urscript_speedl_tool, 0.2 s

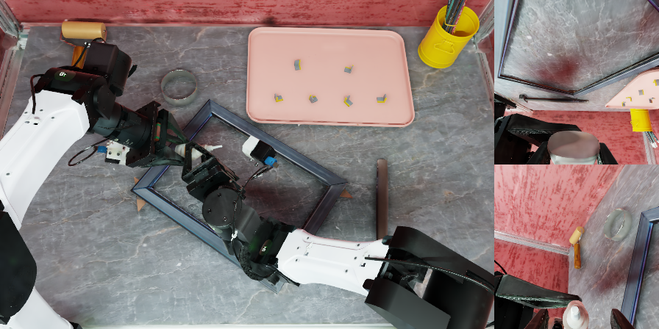R -74 681 316, -42 20 89, 41 91 -2, 44. L -108 684 323, 66 75 -1, 1 1 100, 34. Camera 836, 1 92 40, 100 -1 0

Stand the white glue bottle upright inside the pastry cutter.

speedl(in_tool([0.001, 0.001, 0.018, 0.00, 0.00, 0.00]), a=5) # right
rq_move(125) # right
speedl(in_tool([0.000, 0.000, 0.000, 0.00, 0.00, 0.00]), a=5) # left
rq_move(171) # left
